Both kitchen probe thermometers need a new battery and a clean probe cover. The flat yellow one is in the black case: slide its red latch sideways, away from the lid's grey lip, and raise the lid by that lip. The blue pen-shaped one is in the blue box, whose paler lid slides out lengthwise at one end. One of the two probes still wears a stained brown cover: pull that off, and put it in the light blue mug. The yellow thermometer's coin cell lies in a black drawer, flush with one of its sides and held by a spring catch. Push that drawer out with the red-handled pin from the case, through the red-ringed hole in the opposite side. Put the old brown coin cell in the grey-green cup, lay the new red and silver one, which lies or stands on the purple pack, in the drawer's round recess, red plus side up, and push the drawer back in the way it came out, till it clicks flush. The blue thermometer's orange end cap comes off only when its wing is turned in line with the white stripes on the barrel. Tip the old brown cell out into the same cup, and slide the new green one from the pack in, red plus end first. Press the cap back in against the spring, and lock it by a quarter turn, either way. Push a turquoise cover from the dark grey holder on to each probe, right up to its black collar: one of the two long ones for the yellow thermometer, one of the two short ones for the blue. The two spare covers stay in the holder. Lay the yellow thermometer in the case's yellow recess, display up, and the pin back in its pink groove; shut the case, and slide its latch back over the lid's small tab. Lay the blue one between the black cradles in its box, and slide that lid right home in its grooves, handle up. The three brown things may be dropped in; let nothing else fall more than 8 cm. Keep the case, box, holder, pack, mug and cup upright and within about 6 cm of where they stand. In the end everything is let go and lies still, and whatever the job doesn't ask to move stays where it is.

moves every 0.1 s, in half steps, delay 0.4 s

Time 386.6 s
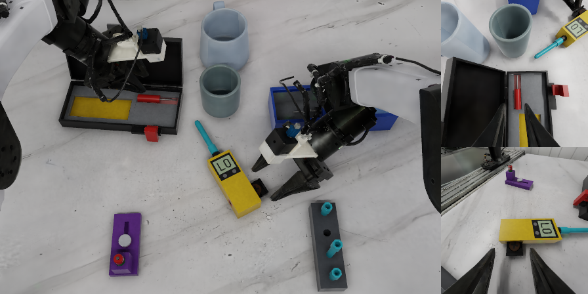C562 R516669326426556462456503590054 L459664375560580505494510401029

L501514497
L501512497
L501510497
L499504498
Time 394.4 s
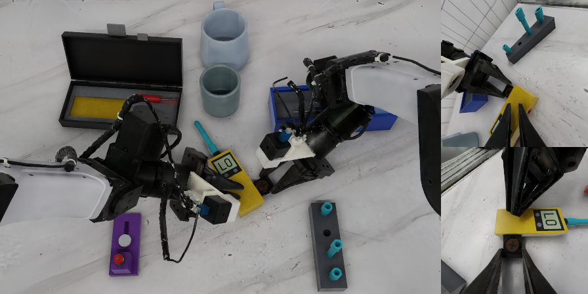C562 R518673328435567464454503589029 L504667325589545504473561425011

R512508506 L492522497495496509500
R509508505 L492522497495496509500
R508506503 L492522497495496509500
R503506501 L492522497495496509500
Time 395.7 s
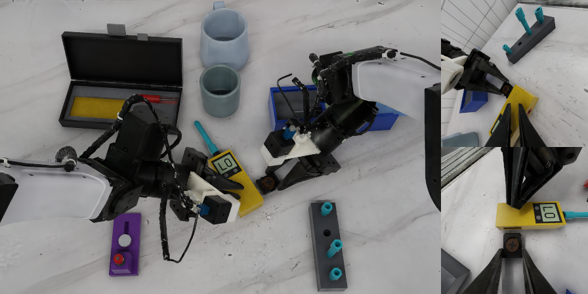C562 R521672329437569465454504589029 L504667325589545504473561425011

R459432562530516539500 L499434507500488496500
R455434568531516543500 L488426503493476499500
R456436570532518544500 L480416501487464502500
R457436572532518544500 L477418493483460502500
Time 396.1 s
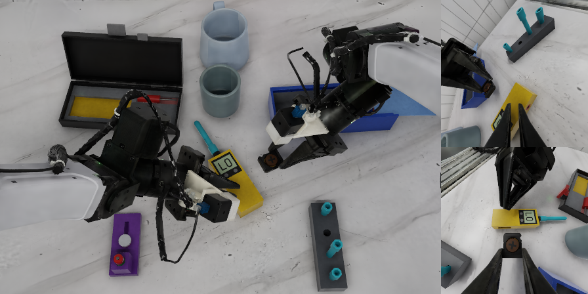C562 R521661335432568473457492590029 L503665325587549506473558424011

R457440572532516544500 L472444489478458504500
R457440572534516544500 L469464486474456506500
R460444566533514542500 L467476487474456506500
R462446560532512540500 L467478487474456506500
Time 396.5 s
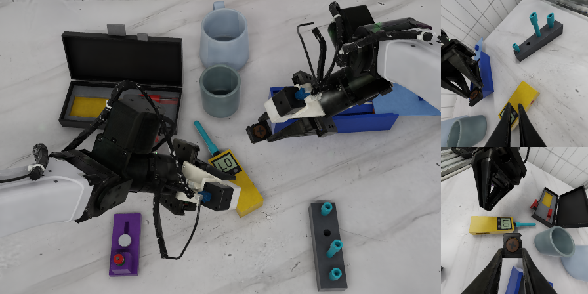C562 R516653344420559489467472590029 L500658325584552514480554418011

R464446559532510540500 L468474489476454505500
R467448556533508537500 L468474489478454504500
R467452551533506537500 L467476487478454504500
R467458547533506535500 L465476488478454504500
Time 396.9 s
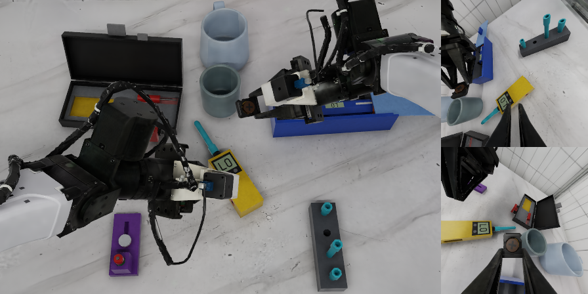C562 R512649353411546503481456588029 L494656322577560524495542409011

R465470543530506534500 L466478490478454504506
R464484540526506532500 L468474489478454504506
R464490540526506532500 L469470491479454503505
R466488541528506531500 L473462495481454502500
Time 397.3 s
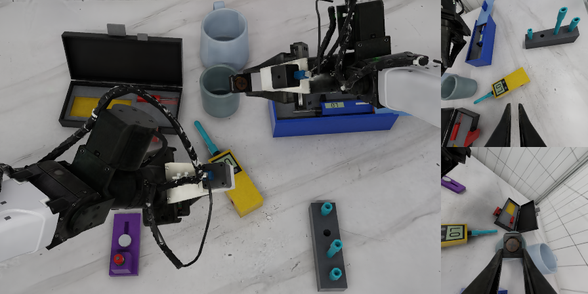C562 R509644361407532516494443582029 L487657319566568531514530406011

R469488542528508531500 L475456499485454501500
R470486543530510530500 L477456498485454501500
R476482534525508524500 L476458496485452501505
R482480518519506516500 L475460494483452502500
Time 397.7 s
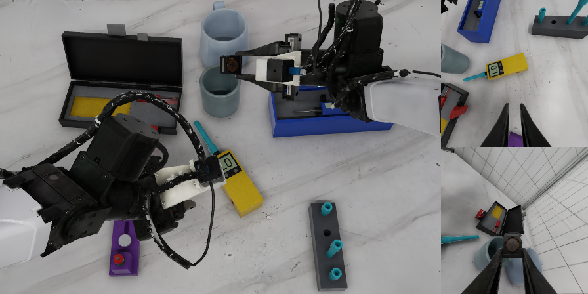C562 R506642368404517522505434575029 L480659314553578533532518407017

R490480507514504511500 L473460495483452502500
R491486504511502508500 L473462495482454500500
R490492503508502507500 L474466492483454502500
R490496503507502505500 L473470491481454502500
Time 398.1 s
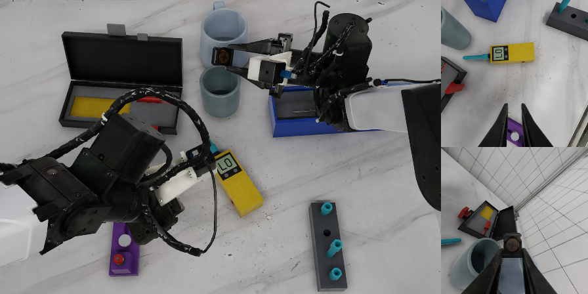C562 R503643373404505526515429569029 L475659311539586533551510415021

R490498503506502504500 L473472491479454503506
R490500503504502505500 L473476491480454505506
R492500502504500505500 L471480490478454506505
R496502502 L471480490478454506500
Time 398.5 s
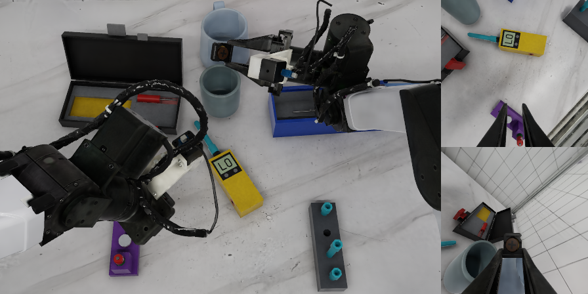C562 R503641373404503527517427567029 L470657308528591531568503427022

L469480491478452506500
R501496502 L467480491478452506500
R501496502 L466480490478452506500
L466480490479452508500
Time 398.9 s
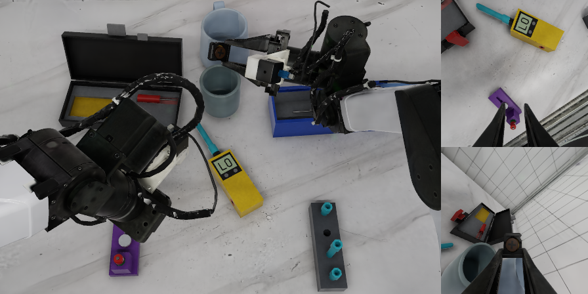C562 R501642373404501527518427566029 L466655304517596524582500443029

L468482489478452506506
L470484488478452506506
L472498489478452506500
L475510490478454504500
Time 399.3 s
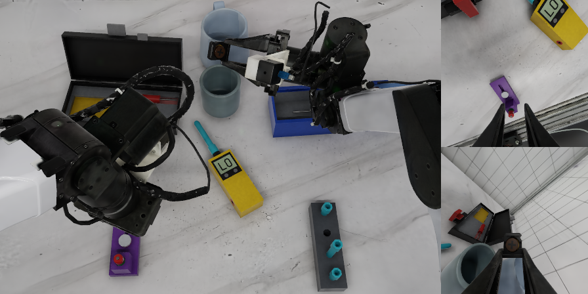C562 R501641373404500527518426565029 L463655301508599515591499460029

L480524492481460502500
L486528494487468500500
L491528495493476499500
L496520495496482497500
